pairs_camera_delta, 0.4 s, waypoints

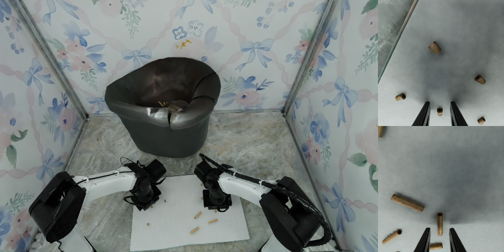R 106 320 843, 4 66 75, 100 -6 0, 24. L -161 323 871, 4 66 75, 75 -52 41, 25. Camera 876, -4 -66 -75

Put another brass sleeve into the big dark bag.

R: position x=+0 y=+5 z=+9 rotation rx=-0.3 ry=+0.1 rz=-0.2 grip=+1 | L: position x=+0 y=+0 z=+0 rotation rx=+0.0 ry=-0.1 rz=+0.0 grip=+1
